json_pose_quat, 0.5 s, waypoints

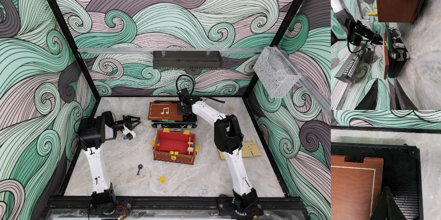R 535 -75 82, 56 2 -83, 4 -100 0, 0. L 451 213 83, 34 -94 -5, -2 5 -100, 33. Camera -139 40 871, 65 1 -76, 0 -100 0
{"right": {"position": [0.535, -0.075, 0.082], "rotation": [0.006, -0.956, -0.020, -0.291], "gripper": 0.000}, "left": {"position": [0.451, 0.213, 0.083], "rotation": [0.117, -0.125, 0.714, -0.679], "gripper": 0.033}}

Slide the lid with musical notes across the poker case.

{"right": {"position": [0.537, -0.071, 0.081], "rotation": [0.006, -0.957, -0.019, -0.290]}, "left": {"position": [0.451, 0.213, 0.084], "rotation": [0.118, -0.125, 0.714, -0.679]}}
